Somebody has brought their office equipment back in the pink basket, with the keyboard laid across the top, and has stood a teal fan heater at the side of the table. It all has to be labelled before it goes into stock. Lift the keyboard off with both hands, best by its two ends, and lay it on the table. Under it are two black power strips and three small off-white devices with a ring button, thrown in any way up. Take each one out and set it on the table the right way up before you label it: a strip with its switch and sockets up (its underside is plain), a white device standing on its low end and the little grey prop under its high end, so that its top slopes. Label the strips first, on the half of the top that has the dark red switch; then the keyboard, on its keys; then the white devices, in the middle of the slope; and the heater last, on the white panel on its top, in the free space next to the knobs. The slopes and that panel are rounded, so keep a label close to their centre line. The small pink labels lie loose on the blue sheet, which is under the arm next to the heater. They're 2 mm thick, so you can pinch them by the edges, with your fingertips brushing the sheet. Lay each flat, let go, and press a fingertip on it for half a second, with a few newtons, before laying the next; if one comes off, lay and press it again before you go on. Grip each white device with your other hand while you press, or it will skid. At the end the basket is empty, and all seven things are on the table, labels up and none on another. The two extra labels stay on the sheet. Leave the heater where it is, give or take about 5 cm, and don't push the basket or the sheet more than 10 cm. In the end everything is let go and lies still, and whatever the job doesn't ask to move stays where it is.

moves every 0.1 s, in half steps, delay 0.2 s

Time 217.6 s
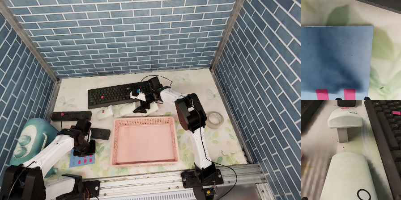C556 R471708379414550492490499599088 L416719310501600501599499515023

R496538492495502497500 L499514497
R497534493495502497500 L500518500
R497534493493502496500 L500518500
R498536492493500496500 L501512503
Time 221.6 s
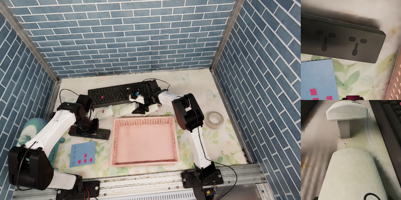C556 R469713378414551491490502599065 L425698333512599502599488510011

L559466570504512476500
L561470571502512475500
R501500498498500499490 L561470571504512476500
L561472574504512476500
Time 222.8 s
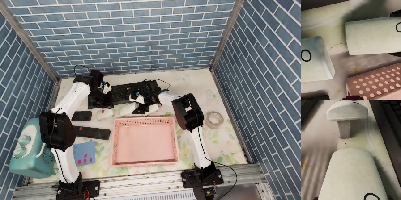C556 R469713378414550491490501600065 L443694368535594504594465498011

R500500500500500500490 L534486520500508486500
L532486514499506487500
R500500500500500500504 L529486510500506488500
L530484513500506488500
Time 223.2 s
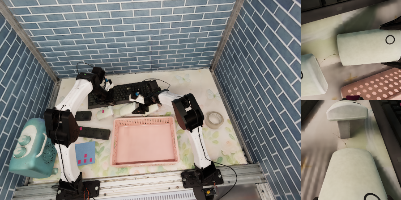C556 R469713378414550491490501600065 L446694373539592504592462496011

L529484514500506488500
R500500500500500500490 L529486514500506488500
L527486506499504490500
R500500500500500500504 L524486499498504492500
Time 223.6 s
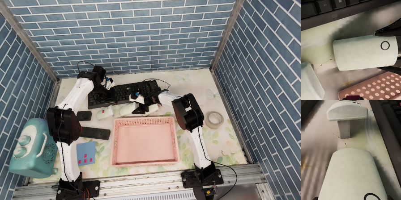C556 R469713378414550491490501600065 L447694376541591505591460495011

L521484497498504492500
L520484499500504493500
R500500500500500500490 L518486498500504493500
L518486498500504493500
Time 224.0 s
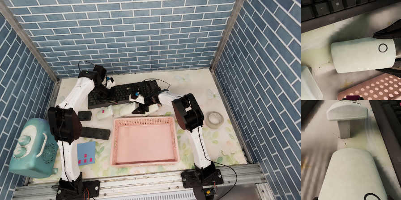C556 R469713378414550491490501600065 L448694377541591504591459494011

R500500500500500500504 L518488498500504493500
L513492499
L506498499
R500500500500500500490
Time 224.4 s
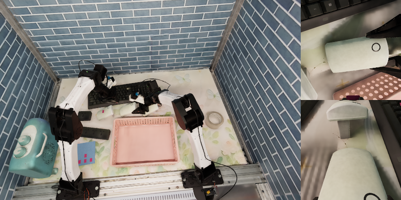C556 R469713378414550491490501600065 L450692377544590504590457493011

hold
R500500500500500500504
hold
L513526502
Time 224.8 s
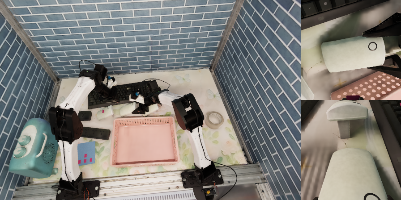C556 R469713378414550491490501600065 L450692376545589503589456493011

R500500500500500500490 L528552502
L528554502
R500500500500500500504 L531558504
L527550513503498499500
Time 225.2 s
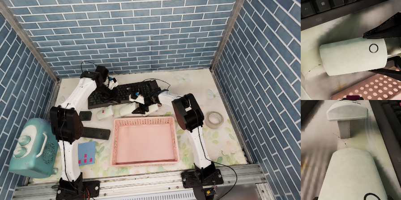C556 R469713378414550491490501600065 L452696376545589502589456491011

L524552511
R500500500500500500490 L522552510
L520546506
R500500500500500500504 L516538508
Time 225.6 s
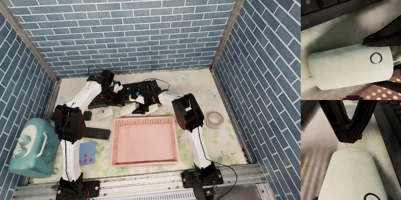C556 R469713378414550491490501600065 L457703376545589501589455490011

L510532507
L505524503501494503500
R500500500500500500490 L502518501501494503500
L500514500498494503500
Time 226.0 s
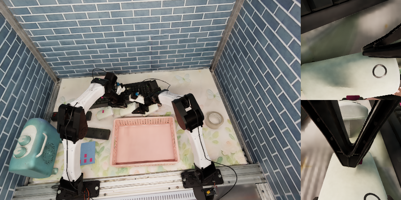C556 R469713378414550491490501600065 L460707377546589502589455489011

R500500500500500500504 L497512501
L497514501
L500518500
R500500500500500500490 L502522501
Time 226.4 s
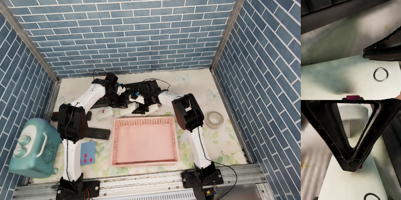C556 R469713378414550491490501600065 L460708377546589502589455490011

L503524499
R500500500500500500504 L503526499
L503526499
L500522500
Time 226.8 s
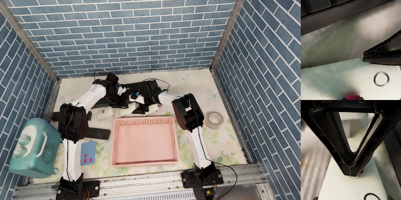C556 R469713378414550491490501600065 L461710377546589502589454491011

R500500500500500500490 L498520499
L498520499
R500500500500500500504 L498520499
L498520499
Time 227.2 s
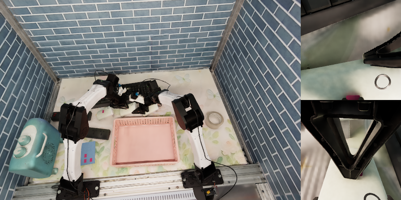C556 R469713378414550491490501600065 L461710377546589502589454491011

L498520499
R500500500500500500490 L498518499
L498518499
R500500500500500500504 L498518499
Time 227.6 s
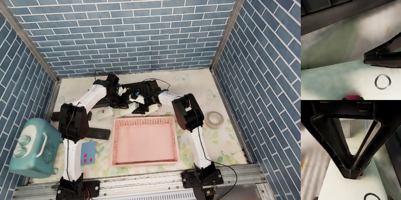C556 R469713378414550491490502600065 L461710377546589502589454491011

L498518499
L498518499
R500500500500500500490 L498518499
L498518499
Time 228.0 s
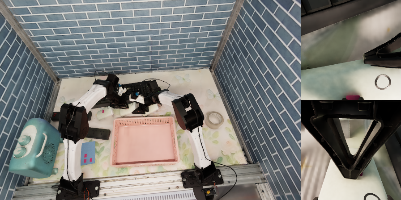C556 R469713378414550491490502600065 L461710377546589502589454492011

R500500500500500500504 L494512498502500504513
L491504499499500504513
L492504497499500504509
R500500500501500498490 L488506497498500506500
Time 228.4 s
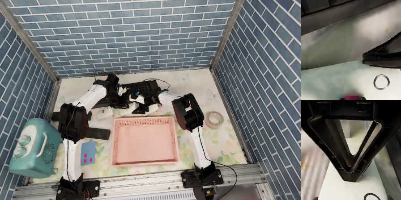C556 R469713378414550491490502600065 L462710377547588503588453492019

L482486495498500506500
R500500500500500500504 L474468495498500506500
L467448495498500506500
L469428496
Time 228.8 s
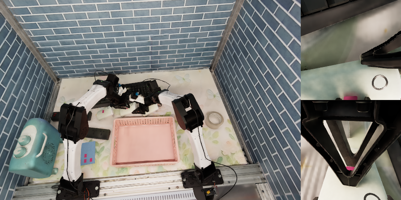C556 R469713378414550491490502600065 L462710377547588503588454492023

R500500500500500500490 L474436502
L477454499
R500500500500500500504 L471474497503500507500
L461482501503500509500
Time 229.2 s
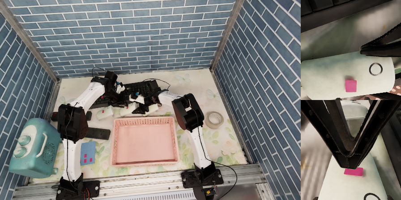C556 R469713378414550491490502600065 L459705377545589501589455492023

L469492503504500508500
L479498503506500506500
R500500500500500500490 L492504502
L496500502
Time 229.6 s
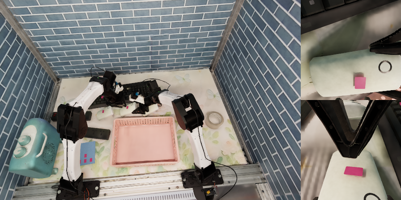C556 R469713378414550491490502600065 L457706377542591501590458493023

R500500500500500500504 L499494504506502502500
L499496504
L501500503
R500500500500500500490 L503504502
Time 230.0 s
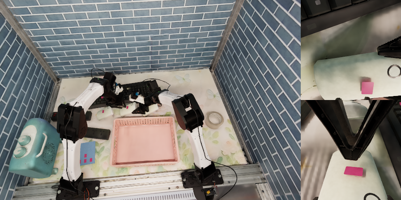C556 R469713378414550491490502600065 L456708377541591502591459493023

L505504503
R500500500500500500504 L502504501
hold
L496500499
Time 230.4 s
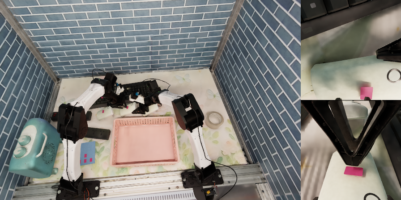C556 R469713378414550491490502600065 L457709378542591503591459491023

R500500500500500500490 L496498499
L496498499
R500500500500500500504 L496498499
L496498499
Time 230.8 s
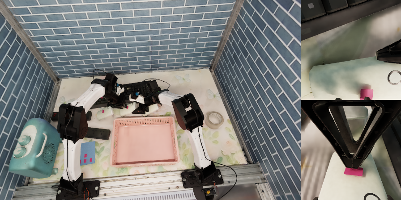C556 R469713378414550491490502600065 L457710378541591503591459491023

L496498499
R500500500500500500490 L498498499
hold
R500500500500500500504
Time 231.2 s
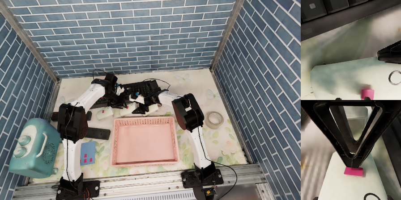C556 R469713378414550491490502600065 L457710378541591503591459491023

hold
hold
R500500500500500500490
hold
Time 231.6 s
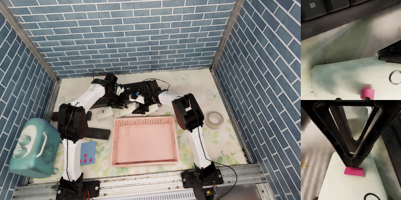C556 R469713378414550491490502600065 L457710378541591503591460491023

R500500500500500500504
L503504502
L508512503
R500500500500500500490 L508512503
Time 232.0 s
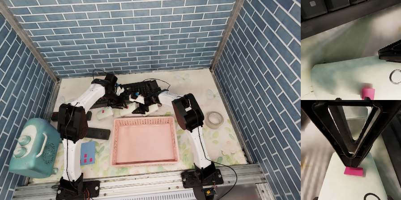C556 R469713378414550491490502600065 L457710377541591503591460491023

L507516500498500499500
R500500500500500500504 L508522496
L506526494496502499500
L507528493494502501500
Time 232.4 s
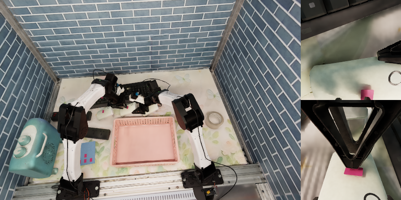C556 R469713378414550491490502600065 L457710378541591503591459492023

R500500500500500500490 L509528494
L508532491494502501500
R500500500500500500504 L508532491494502501500
L508530491494502501500
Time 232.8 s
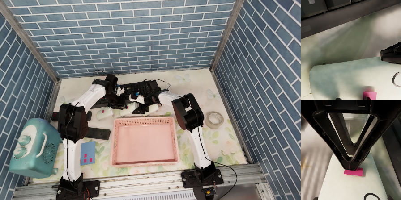C556 R469713378414550491490502600065 L457711377541591502591460492023

L508530491494502501500
R500500500500500500490 L508530491494502501500
L508530491494502501500
R500500500500500500504 L508530491494502501500
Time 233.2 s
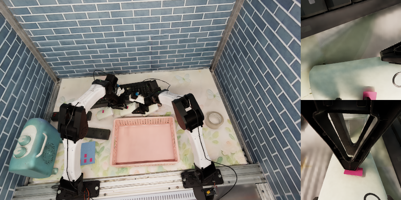C556 R469713378414550491490502600065 L457711377541591502591460492023

L508530491494504501500
L508530491494504501500
R499500502500500500490 L508528491494502501500
L508528491494502501500
